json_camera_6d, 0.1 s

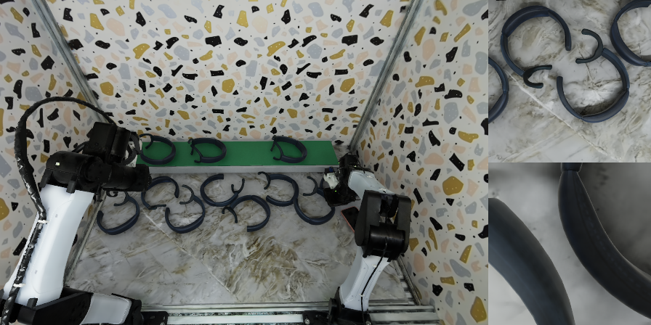R 347 159 974, -2 50 87, 99 -14 10, 12. L -285 49 680, 3 16 99, 100 1 -3, 41. Camera 876, 0 -68 -74
{"right": {"position": [0.347, 0.159, 0.974], "rotation": [-0.168, -0.856, 0.489, 0.986, -0.138, 0.097], "gripper": 0.012}, "left": {"position": [-0.285, 0.049, 0.680], "rotation": [0.010, -0.988, 0.156, 1.000, 0.006, -0.029], "gripper": 0.041}}

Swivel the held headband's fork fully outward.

{"right": {"position": [0.345, 0.168, 0.975], "rotation": [-0.182, -0.846, 0.500, 0.983, -0.145, 0.113], "gripper": 0.000}, "left": {"position": [-0.292, 0.040, 0.674], "rotation": [-0.010, -0.994, 0.108, 1.000, -0.009, 0.009], "gripper": 0.040}}
